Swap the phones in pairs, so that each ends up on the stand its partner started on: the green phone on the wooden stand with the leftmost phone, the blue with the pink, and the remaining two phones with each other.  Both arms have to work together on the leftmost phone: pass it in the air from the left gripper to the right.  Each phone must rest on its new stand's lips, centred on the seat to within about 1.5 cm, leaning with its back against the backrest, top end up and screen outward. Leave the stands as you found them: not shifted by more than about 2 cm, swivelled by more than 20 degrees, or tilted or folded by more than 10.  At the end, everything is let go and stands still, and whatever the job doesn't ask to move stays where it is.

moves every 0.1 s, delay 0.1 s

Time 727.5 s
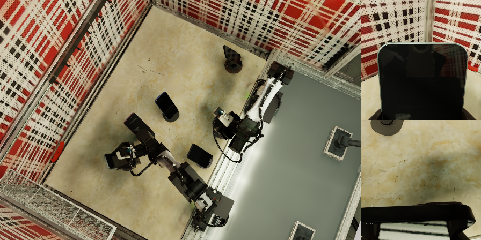C576 R547858341452580537560500580071 L428853295409519463462499592071

L504515501
L505516503
R498495501500500501490 L504510504
R497490502500500502490 L503504504
R497478503501500501490 L502502503
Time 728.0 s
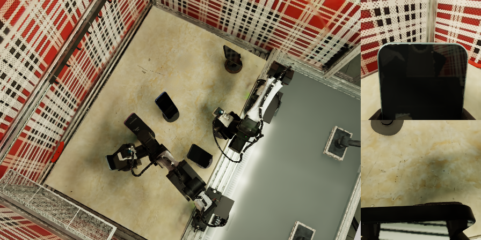C576 R547858341452580536560500580071 L429857294410519462461500592071

R498467505 L502502503
R498453506501498498490 L502502503501500500523
R499446508500495495490 L502502503501500500523
R501455510501495494490 L501502503500501499521
R495460511497493493490 L504502506
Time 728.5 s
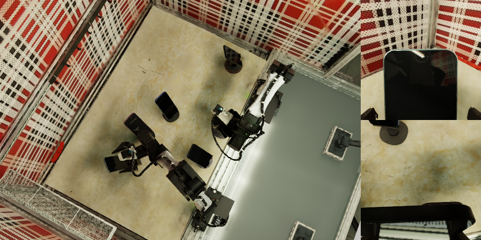C576 R545847341452580535560501580071 L429856294410518461460499592092

R489465511493491492490 L508500507
R481463508489490492490 L510499507
R473472506486490496490 L514497505
R468484504485490499490 L517494503
R462496503485491501490 L521491503499499498500
